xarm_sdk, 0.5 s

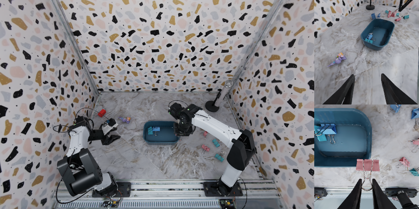R 261 -82 146, 7 0 -100, -1 -100 0, 20. L 265 296 153, 39 -70 -59, -87 -49 0, 59. Camera -123 74 891, 64 -2 -77, -1 -100 2
right.set_servo_cartesian([260.6, -81.7, 146.4, 180.0, -4.0, -0.4])
right.set_gripper_position(187)
left.set_servo_cartesian([265.4, 295.8, 153.4, 179.6, -53.5, -60.4])
left.set_gripper_position(555)

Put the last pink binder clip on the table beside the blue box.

right.set_servo_cartesian([165.2, -167.8, 103.1, 181.9, 0.7, 0.0])
right.set_gripper_position(0)
left.set_servo_cartesian([265.3, 295.7, 153.4, 179.6, -53.5, -60.4])
left.set_gripper_position(559)
